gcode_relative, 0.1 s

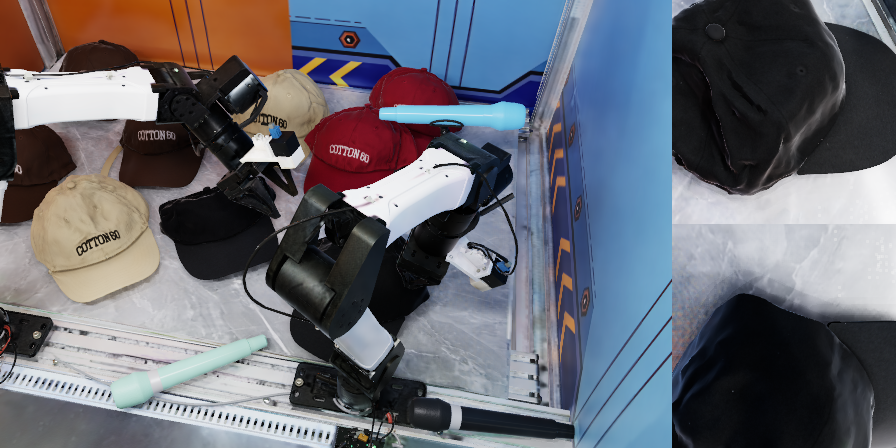R 166 -365 125, 11 20 -97, -98 20 -6, 46. L 230 -139 167, -22 -70 -68, -96 29 1, 53. Camera -423 -351 881, 65 12 -75, 19 -98 0

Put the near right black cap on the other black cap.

T1 G91 G1 X2.1 Y-5.8 Z-5.9 A-0.2 B-0.3 C0.2 S44.7
T2 G91 G1 X3.1 Y-1.1 Z-9.3 A0.0 B0.0 C0.0 S53.1
